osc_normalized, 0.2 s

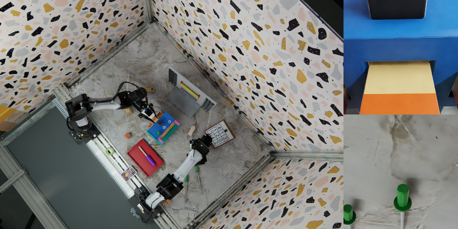R 358 -313 77, -22 -36 -91, 87 -50 -1, 35. L 339 29 144, 11 -94 -32, -99 -12 0, 25. Camera 289 -169 1508, 10 12 -99, 76 -65 0

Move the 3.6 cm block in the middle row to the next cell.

[0.000, 0.000, 0.000, 0.000, 0.000, 0.000, 0.23, -0.011, 0.029, 0.001, -0.002, -0.003, -0.006, 1.00]
